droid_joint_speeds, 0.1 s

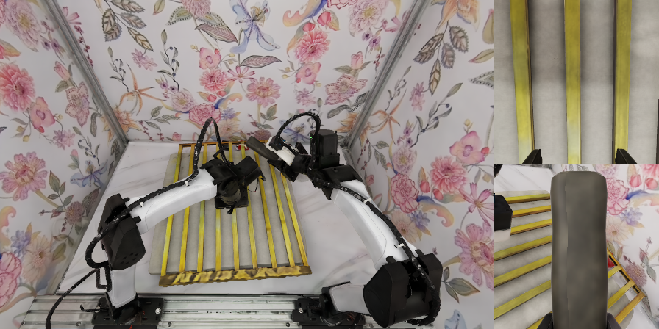R joints 12 78 71 -22 -31 -41, 374 -134 303, 62 66 -43, 79 -49 37, 31. L joints -51 111 102 -67 -13 -55, 296 -3 164, 34 -3 -94, 8 -99 7, 54. Camera -126 -41 842, 66 -1 -75, 0 -100 1

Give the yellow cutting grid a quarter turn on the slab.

[0.00, 0.00, -0.02, 0.05, -0.02, 0.02, 1.00, 0.01, 0.01, 0.02, -0.02, 0.01, 0.00, 0.42]
